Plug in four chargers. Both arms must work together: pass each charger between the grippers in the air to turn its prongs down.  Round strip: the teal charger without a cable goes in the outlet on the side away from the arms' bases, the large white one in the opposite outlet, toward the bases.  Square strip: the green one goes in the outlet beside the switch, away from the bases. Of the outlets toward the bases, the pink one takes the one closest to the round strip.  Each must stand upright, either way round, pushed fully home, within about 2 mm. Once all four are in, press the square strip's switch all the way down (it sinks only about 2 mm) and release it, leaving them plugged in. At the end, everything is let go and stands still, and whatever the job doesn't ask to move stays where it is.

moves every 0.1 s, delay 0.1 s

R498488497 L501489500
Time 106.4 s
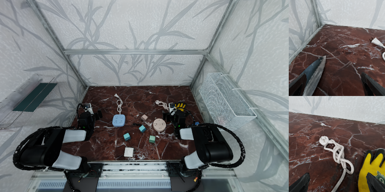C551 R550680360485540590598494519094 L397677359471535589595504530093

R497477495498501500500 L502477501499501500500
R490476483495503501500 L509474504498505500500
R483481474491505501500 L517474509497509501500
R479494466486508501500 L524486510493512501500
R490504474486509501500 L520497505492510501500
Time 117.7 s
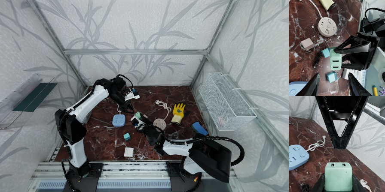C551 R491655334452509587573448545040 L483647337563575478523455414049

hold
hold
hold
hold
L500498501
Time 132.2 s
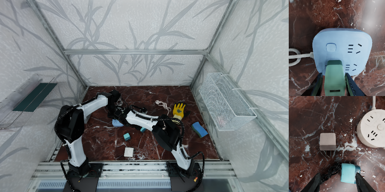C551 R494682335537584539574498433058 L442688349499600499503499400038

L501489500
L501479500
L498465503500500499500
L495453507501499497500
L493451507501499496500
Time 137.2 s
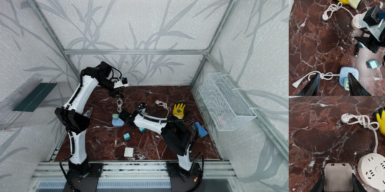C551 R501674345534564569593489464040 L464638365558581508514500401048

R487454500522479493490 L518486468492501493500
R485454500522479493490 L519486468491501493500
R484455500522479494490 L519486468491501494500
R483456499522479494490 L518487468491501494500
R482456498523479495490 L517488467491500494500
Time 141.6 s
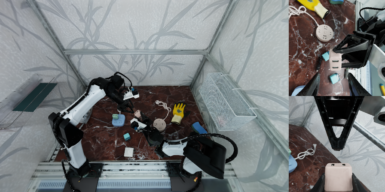C551 R492647333454491588572438531040 L484640335566573481512465407048

hold
hold
hold
L507505502500497500500
L514509502502494499500
L517515499502495499500
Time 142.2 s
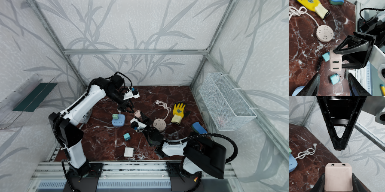C551 R492647333454492588572438532040 L485640336567572481513465407048

L516515497502497499500
L513505499505498498500
L510501499505498498500
L507501497504498499500
L505500496504499500500
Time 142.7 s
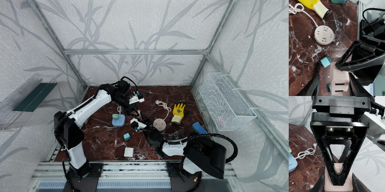C551 R492647333454492588572438532040 L492649334567572481514462408048

L502498496504499500500
L500496497504499500500
L497495497503499500500
L496494497
L496493497503499500493
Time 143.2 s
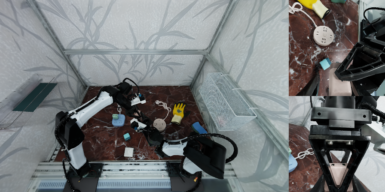C551 R492647333454492588572438532040 L494651333567572481514463408048

L496493497503499500493
L496492497503499500491
L496492497503499500495
L496493498503499500460
L497495499502500500462
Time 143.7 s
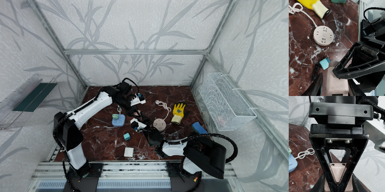C551 R492647333454492588572438532040 L493650332567572482514464408032

L498500502501500500474
L499501501501500500474
R500501500499501500520 L499500501500500500474
R500501500499501500520
R501501500499501500519
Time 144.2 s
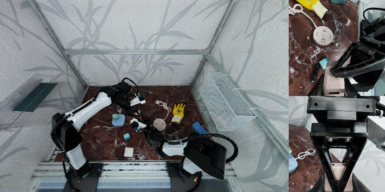C551 R492647333454491588572438532058 L493649332567573483515465408026

hold
R504501491 L493504501501502503490
R508502483 L487508503502503507490
R516506476497503496500 L475516507504505513490
R522510476495506493500 L467522510506505518490
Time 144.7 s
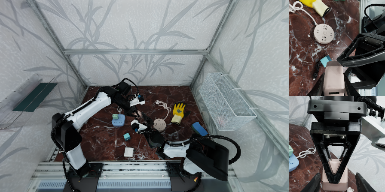C551 R494647328454492588571438532058 L490650332563576484514468406026

R521513489492510487500 L461530512506506522490
R519519503489514482500 L458537511506507524490
R512522509489512483500 L469530508503506519490
R509522511488512482500 L468529509503506520490
R510520512488512482500 L465531509504507521490
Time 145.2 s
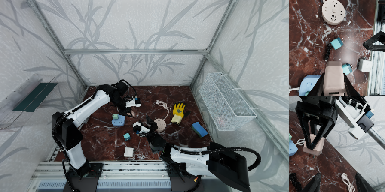C551 R500649326463505593567432530058 L478657336545588489513480403026

R508514510491510486500 L471527508502505518490
R510513511490511485500 L467529508503505519490
R513515512489512483500 L463533507502506521490
R511511511491511487500 L469531505501504518490
R511513510491511486495 L468530506501504518490
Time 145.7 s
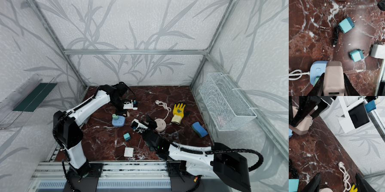C551 R502653329477521595558424531058 L468664339526596494509491401026

R511517509490510485495 L470529506501504517490
R511516510490510485500 L471529506501504517490
R510511508493509489500 L478524505500503514490
R509511506494508491500 L483523504500502511490
R508510505495507492500 L486524503499502509490
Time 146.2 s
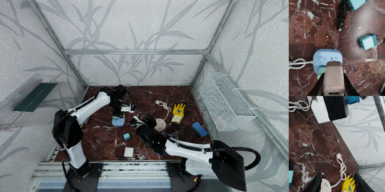C551 R505656332490532594550420533055 L459669342510599498505498400026

R507507506496506493500 L487525501498501508490
R506505506497505494500 L488522501498501507490
R505504506497505495500 L490521502498500506490
R504504506497505495500 L490520501498500506490
R503502505498505496500 L491518500497500505490
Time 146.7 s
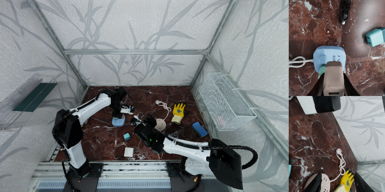C551 R506658333496537593546418535055 L456674342504600501503501400026

R504503506498505496500 L492518499497500505490
R504503506497505495500 L494518499496500504490
R504503506498504496500 L495517498496499504490
R503501504499504497500 L495516498496499504490
R503502503500503497500 L495515497496499504490
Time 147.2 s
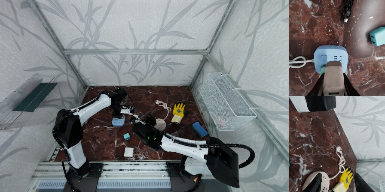C551 R507658334500540592544418536055 L455676343503600502503502400026

R502501503500503498500 L495514496495499503490
R501500504 L495513496495499503490
R500500503 L495513496495499503490
R501499502 L495512496496499503490
L496507497497499502490
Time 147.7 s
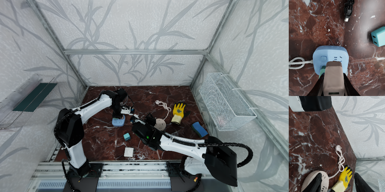C551 R507659334503540592544417535055 L455678343502600500503500400026

L498502499
hold
hold
hold
L497501501
L496503501500501500490
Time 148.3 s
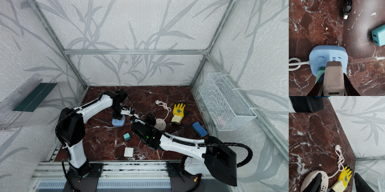C551 R508659334503540592544417534055 L454680343500600498503498400026

L495505502
L496508501
L498510500
L500508500
L501507501
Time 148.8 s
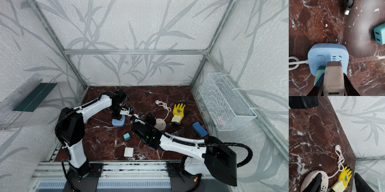C551 R508659334503540592544417534055 L452682343500600498504498400026

L501507502
L501506501
L501505501
L501504501
L501503501
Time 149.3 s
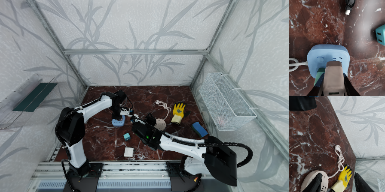C551 R508659334503540592544417534055 L452683343500600498504498400026

L501503500
L501503500
L500503500
hold
hold
hold
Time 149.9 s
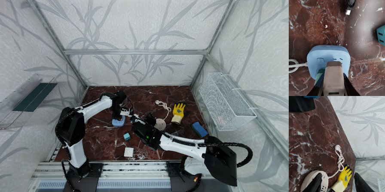C551 R508659334503540592544417534055 L452683343500600498503498400026

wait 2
L500501499499500500490
L500502499
L500503499498500500490
L500504499
L500504499
L500504499498500500490
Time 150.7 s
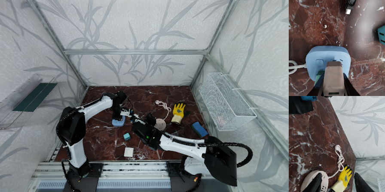C551 R508659334503540592544417534055 L452685343500600497502497400026

L500504499
L500504499
L500505499
L501507499501500499490
L500511498
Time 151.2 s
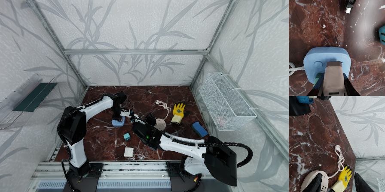C551 R508659334503540592544417534054 L452687343499600497502497400026

L500512496500500500490
L498514494498500501490
L497517492496500502490
L496520489494500503490
L495521488493500503490
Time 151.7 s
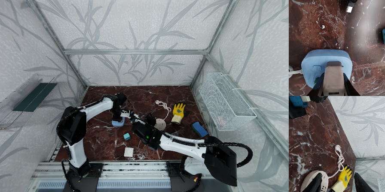C551 R508659334503540592544417534054 L452688342500600498502498400026

L493525485491500504490
L491530482490500505490
L490533480488500506490
L489537477487500507490
L493526484491500504490
L496516491495500502490
L499508495498500501490
L502500500500500499490
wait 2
L502501500
hold
L502501500
hold
L502501500
L501501500
R504497499499501498500 L501501500500500499514
R508494499499502495500 L502501500500500499513
R513489498498503492500 L502501500500500499512
R519487496498504490500 L501500500
R525484495498506488500 L501491499
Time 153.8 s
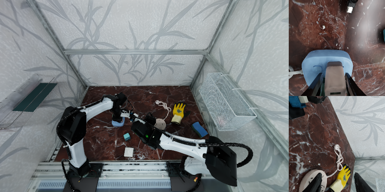C551 R508657335505541591541416536054 L452689343500600498502498400038

R530480493498507486500 L501483499
R531478493498508485500 L497468498
R532479493499508485500 L494455498501500498500
R530484493499507487500 L493454498501500497500
R530485492499507487500 L492455484501502495500
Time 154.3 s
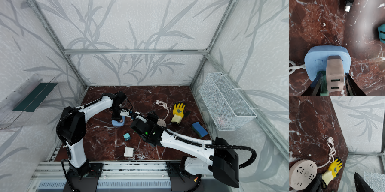C551 R515650334517542589531412536054 L450682343500600497502497400038

R529483493499507487500 L492457471501503493500
R528481493499507488500 L493462464501504493500
R528481493500507488500 L500473457500503493509
R529483493499507487500 L508484455500503494509
R529483493499507487500 L514492453499503494505
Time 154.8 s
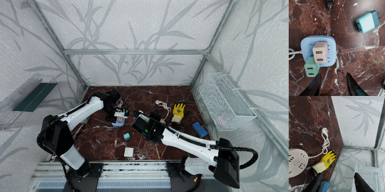C551 R520645332526542587523410537054 L447672333505600498499498400044

R528482493499507487500 L521495455500502494510
R528483493499506486500 L524495460502500493510
R527484493499506486500 L525497462503499493505
R527486493499506485500 L526499463502498493509
R526485493499506485500 L527500463502497493509
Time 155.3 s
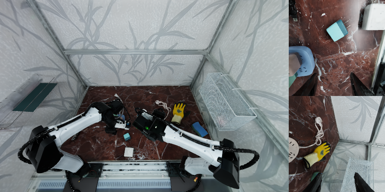C551 R527639331535541584516409537054 L454674315507600496493496400058

R525485493499506485500 L528501465502496493505
R524486494499505486500 L528502465502496493509
R522487494499504487500 L528502467502496493509
R520489494499504488500 L526501471502496493505
R516490495500503490500 L521499479502495494500
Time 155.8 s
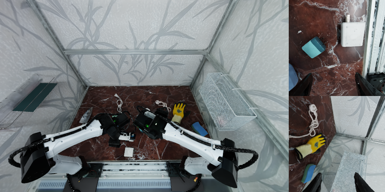C551 R533635330544538581509408539054 L463679298509599495490496401073

R514491496500503490500 L518497484502495494500
R513492496500502491500 L516496487502495494500
R513492497500502491500 L515496487502496494500
R512492497500502492500 L513496489502497495500
R511492497501502492500 L512495491502497495500
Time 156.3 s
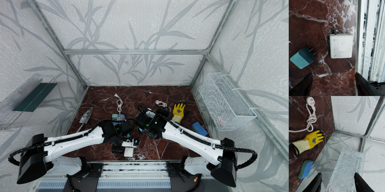C551 R535633329547538580506408540054 L467680292511599496492497400073

R510493497501502493500 L510495493502497495500
R510494497501501493500 L509495494502498496500
R510493497500501492500 L509495494502498496500
R511492497500502492500 L510495493502498496500
R510492497500501493500 L508495495502498496500
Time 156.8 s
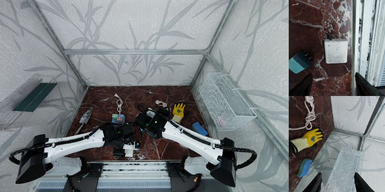C551 R536632329548537579505408540054 L470681289512599496492497400073

R509494498501501493500 L506495498502498497500
R508495498501501493500 L504494500502498497500
R508495498501501493500 L504494501502498497500
R508495498501501494500 L504494500502499497500
R506496498501500495500 L504494500502499497500
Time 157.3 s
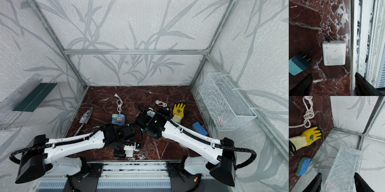C551 R537631329550536579503408540054 L470681288513599496493497400073

R505498498500500496500 L503494501502499497500
R503499499 L502495501502499498500
R502500499 L501497501
hold
hold
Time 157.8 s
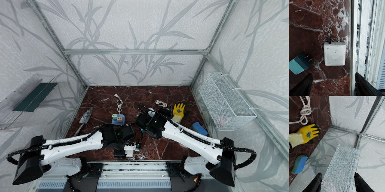C551 R538630329552533579499408539054 L471680288515599498494499400073

hold
hold
L507507501500499498500
L514514502501498497500
L515523501501498497500
L514530500
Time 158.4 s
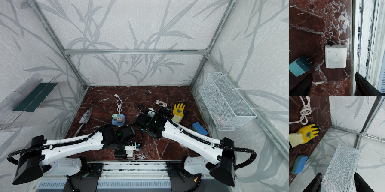C551 R538630329552533579499408539054 L473681288518598499495500400073

L509531500
L508529501500500500500
L507525501
L506523501500500500500
L504520500
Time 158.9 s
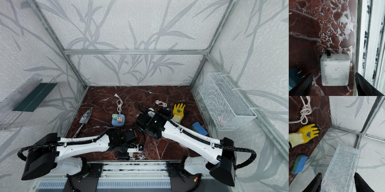C551 R538631329552533579499408539054 L475692287518598499495500400073

L502518500499500501500
L501515500
L500513499499500502500
L498510499
L497508498499500503500
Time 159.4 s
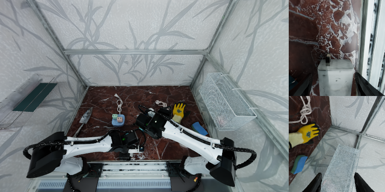C551 R538630329552533579498408539054 L476696287518598500495500400073

L497508498499500503496
L497508498499500503500
L497507499498500503495
L497506499
L497505499
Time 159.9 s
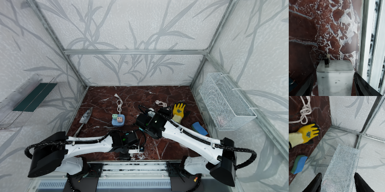C551 R538630329552533579499408539054 L476697287516599499495500400067

L499503499
L499501500500500500494
L499500500500500500494
L500500500500500500460
L500500500500500500460
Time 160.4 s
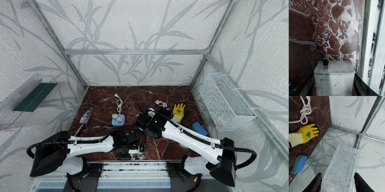C551 R538630329552533579499408539054 L476698287515599499495499400058

L500500499500500500460
L500500500500500500460
R494503497500498500500 L500488500500500500460
R488504494500497499500 L500477500
R484506493500496499500 L491468508498496499490
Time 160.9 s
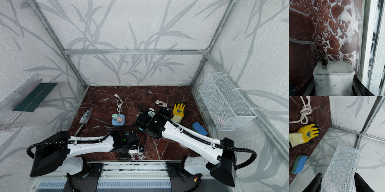C551 R538631328551533580499408539054 L475697286513599498495498400054

R482507492499495498500 L485461517497491497490
R483507493499496498500 L481463520496489497490
R480507492500495498500 L477468521494487497490
R476508491500494497500 L474473519493486498490
R477507492500495498500 L477477517493488498490
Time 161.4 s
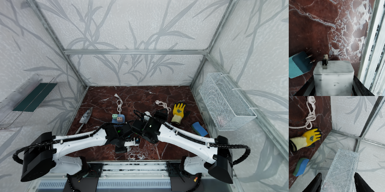C551 R532633326546533583495408539054 L468688294515599497511495401054

R475508491500494498500 L478476518493486497490
R472507490501494499500 L480474521492484495490
R477504492501495499500 L486478515494488495490
R474505491501495500500 L489477515494487495490
R472505490501494500500 L489476514493485495490
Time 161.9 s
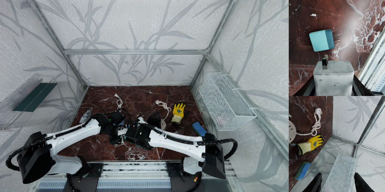C551 R523637322539532586490408539054 L457683303517598492535487407054

R465507487500491499500 L489473518491480495490
R462509485500491498500 L489473521490477496490
R463510484499491497500 L495476516488477496490
R463510484499491496500 L498478512487476496490
R466510483499490494500 L503478509487475496490
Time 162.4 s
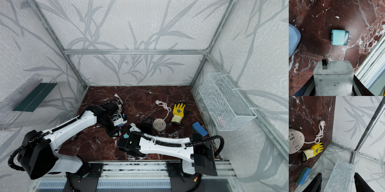C551 R508641316528532591482409538054 L453675313524597489559477423054

R467509483499490493500 L506477508487474496490
R467509483499490491500 L512477507487473496490
R466508483498490490500 L515477506487472497490
R466509483498490490500 L520477503487472497490
R467509484499490490500 L524477502487472497490
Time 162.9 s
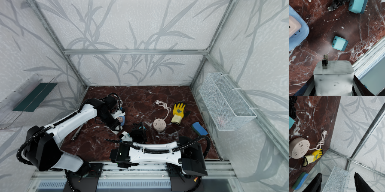C551 R498644310519532593472411536054 L455669317529595486578468446054

R469509485499490490500 L529477500487471497490
R470510485499490491500 L534477497487471496490
R472508487499491493500 L537478495488472496490
R475507489500493494500 L536479495489475497490
R478506491500494495500 L533482497490478497490
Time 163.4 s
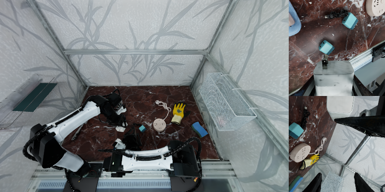C551 R488647305511532594461414534054 L466663317536592485590462478054

R483506493500495496500 L528484498492482497490
R486505494500496496500 L523487498493485497490
R488504495500497497500 L520487499495488497490
R489503495500497497500 L518488500497490497490
R490504495500497497500 L517489501498492497490
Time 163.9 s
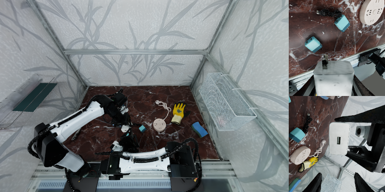C551 R484648304508533594458415533054 L474659315539591485592461501054

R490504495500497497500 L515490501498494497490
R490504495501497497500 L514490502499495497490
R489504494501497497500 L514490501499495497490
R489504494501497497500 L515490501499495497490
R490504495501498497500 L512490501500497497490
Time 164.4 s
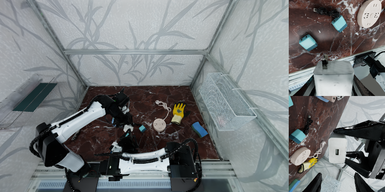C551 R483649303507533594457416532054 L477658314539591485592461507054

R491502496501498497500 L510491502500498497490
R492502497501498498500 L507492502
R494502497501498497500 L507492503
R494502497501498497500 L507492502
R494501497 L507492502
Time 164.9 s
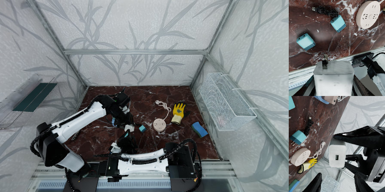C551 R481649303506533594456416532054 L479658315540590486592461510054

R496500498 L505493501
L503496500
R501498501 L502499500
R501498501
R501498501
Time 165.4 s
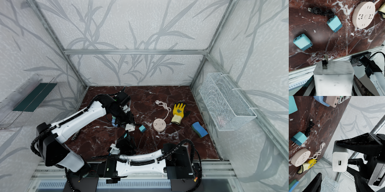C551 R480650302505533594455417532054 L480656315542590486591459510054

hold
hold
hold
hold
hold
